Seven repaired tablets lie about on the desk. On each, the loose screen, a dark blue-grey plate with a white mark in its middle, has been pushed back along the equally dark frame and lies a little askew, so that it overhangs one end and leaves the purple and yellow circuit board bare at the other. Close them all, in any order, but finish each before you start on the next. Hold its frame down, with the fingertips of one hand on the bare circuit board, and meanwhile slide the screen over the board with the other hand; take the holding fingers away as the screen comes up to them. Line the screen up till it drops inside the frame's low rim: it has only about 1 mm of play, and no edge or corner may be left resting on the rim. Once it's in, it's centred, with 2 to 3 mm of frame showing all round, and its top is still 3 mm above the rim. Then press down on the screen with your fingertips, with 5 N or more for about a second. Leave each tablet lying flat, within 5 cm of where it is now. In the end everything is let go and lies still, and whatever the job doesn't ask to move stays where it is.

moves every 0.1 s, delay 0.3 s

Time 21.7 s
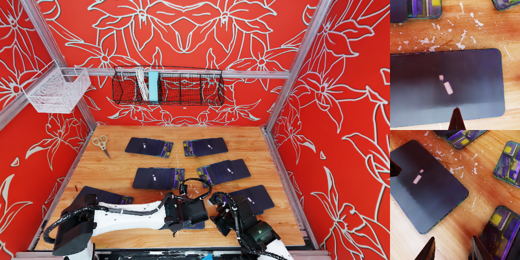C546 R526700323451574547569500572043 L495701321510589544599493491000

R545505538484521489514 L551501510510539492500
R545506535482524490506 L561497513512544490500
R544505533482524491500 L573486515517551487500
R543506531482524492500 L584474517521555483500
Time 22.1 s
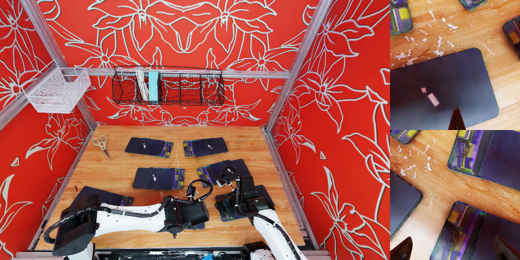C546 R539701338469585543583503555092 L502703322522586546594493467000

R543507530482523492500 L585472516522556481500
R542507529481522492500 L584470515522556480500
R535507525485518494500 L570473514519546482500
R528506522488515495500 L557478513516537485500
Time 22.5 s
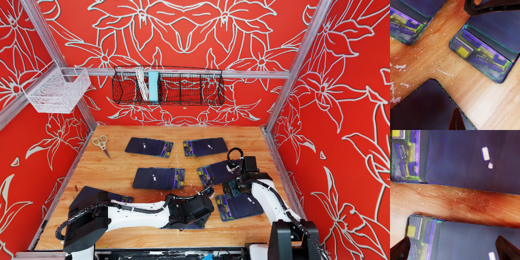C546 R552701352486593534594502534095 L519703327548578540571493429000

R518522506491510497500 L541488509511525487500
R511537497492507498500 L531497507508517489500
R506540490492505499500 L514515502503511494500
R504537489493503500500 L501529498500507498500
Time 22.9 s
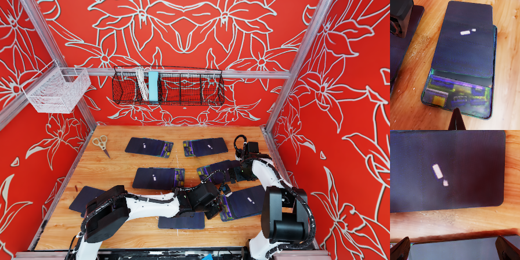C546 R562702365497596527598498517095 L536702332568568528539499408000

R499528488493500501500 L497527496499504499500
R494522485493498502500 L496524494498503500500
R494518484493498502500 L503510497499503498500
R495516484493499502500 L506501499500503496500
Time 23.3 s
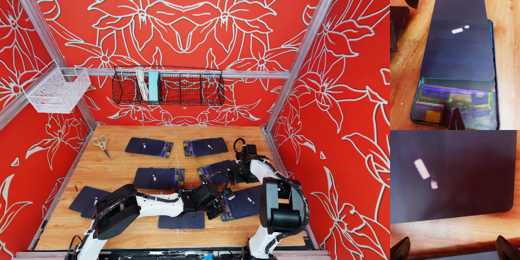C546 R563711365499598522599498514095 L537711331569569523531501405000

R496514486494499502500 L505500499500502496500
R497513487494499502500 L505500500500502496500
R496513487494499502500 L505500500500502496500
R497513487494499502500 L505500501500502496500
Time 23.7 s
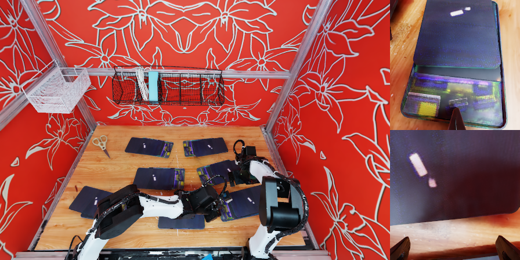C546 R563712364498598521599499514095 L536714331568570522531501405000

R497511488495499501500 L504500499500502497500
R498506492497499501500 L503500498500503498500
R499502496 L502501498
R499500498 L501500498
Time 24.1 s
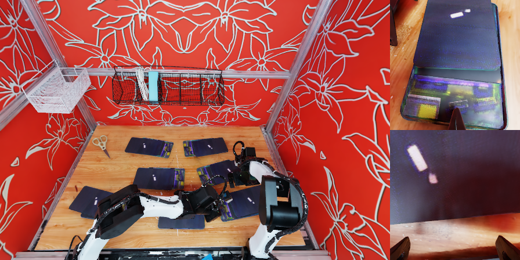C546 R563715362497598518599500515095 L537714331569569523531501405000

hold
hold
hold
hold
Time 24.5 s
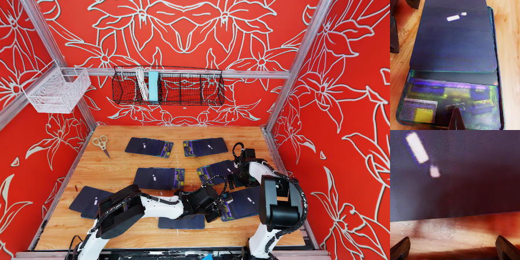C546 R562716361496598517599501515095 L537714331571568521529500404000

hold
hold
hold
hold
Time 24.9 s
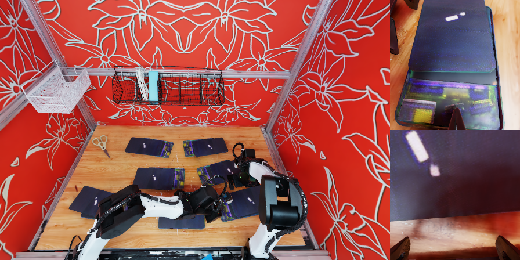C546 R562716361496599516599501515095 L538714330571568521528500404000

hold
R502500495497500499500 L495507499498499503500
R504501489495500498500 L491514497497499506500
R507501486493500497500 L490516497497499506500
R509502485493500496500 L488518496497499507500
R509501485493500496500 L487521496496499508500
R509501485493500496500 L486523495496499509500
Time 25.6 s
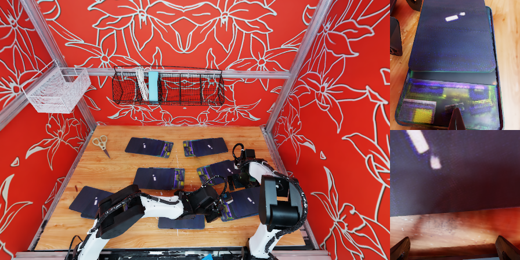C546 R562716359496599513599501516095 L538714330571568521528500404000

R509501484493500497500 L484525495496499510500
R508501484492500497500 L483528494495499510500
R508501483492499497500 L482530494495499511500
R508501482491498497500 L481532493495499512500
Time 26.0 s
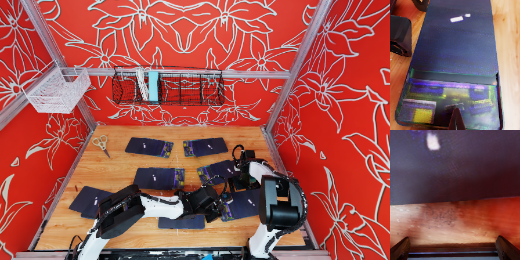C546 R563716356498600509598501517095 L538714330571568521528500404000

R508500485493498497500 L483528494496499510500
R508500488494497497500 L486525495496499508500
R499498504501498500500 L489522497497499507500
R491496519508499503500 L491518498498499505500
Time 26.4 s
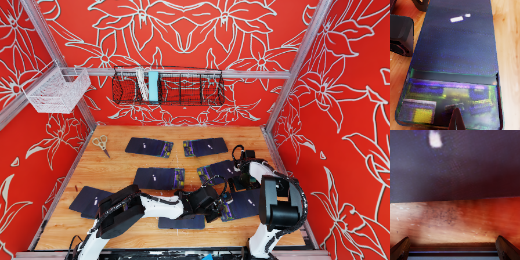C546 R563716356498600509598501519095 L538714330571568521528500404000

R490486522507499503460 L492517498498499505500
R491477522505498502460 L493515499498499504500
R505461520507496500460 L493514499498499504500
R519450516509495499460 L494513499498499504500
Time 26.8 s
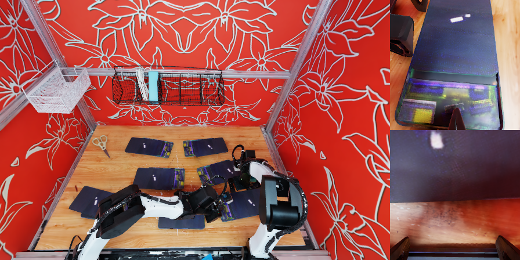C546 R563716357497599510598501520086 L538714330571567521528500404000

R541468503503494498460 L495511499498499503500
R559485495497494497472 L496510500499499503500
R577497485492495493489 L496508500
R587503477488495490500 L497507500499499502500
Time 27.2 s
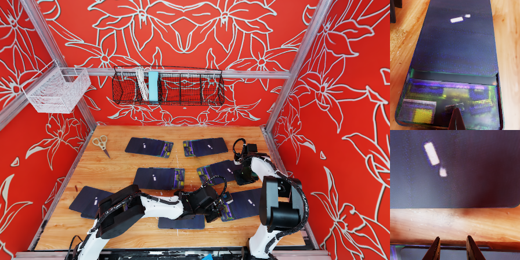C546 R565708362496599515597501523020 L538714330571567521528500404000

R583502470488496489500 L498505501
R576498468489497489500 L499504501499499501500
R550509470491497491500 L499503501
R532521473492498493500 L500501502500499500500
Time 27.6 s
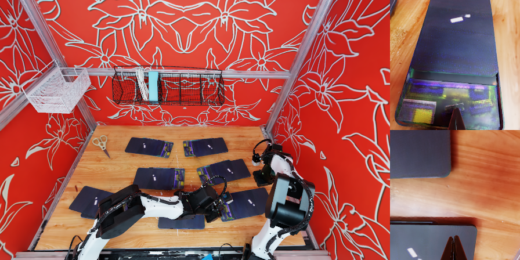C546 R589707357500600509598498522000 L538714330571567521528500404000

R515526481494498496500 L501500502
R507525488496499497500 L501499502500499499500
R501518496498500499500 L500499502
R497513498498501501500 L499500501500499501500
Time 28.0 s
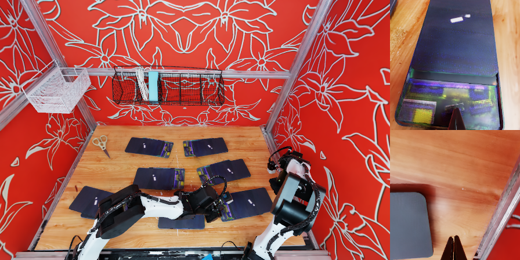C546 R604710347506600501597494521000 L538714330571567521528500404000

R497509499
R499507499
R500505499
R500504499
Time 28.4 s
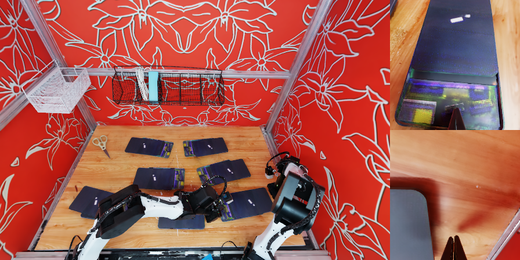C546 R603715345505600497597495523000 L538714330571567521528500404000

R500504499
R500504499
R501503500
R501502500
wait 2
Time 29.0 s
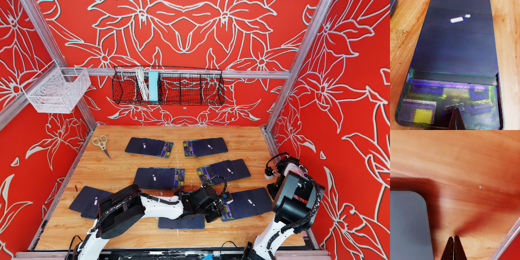C546 R603716345505600497597496522000 L538714330571567521528500404000

hold
R494499499499500502500 L489518497497499507500
R487499497498501504500 L478536494494498514500
R482499496497501505500 L473543492494498516500
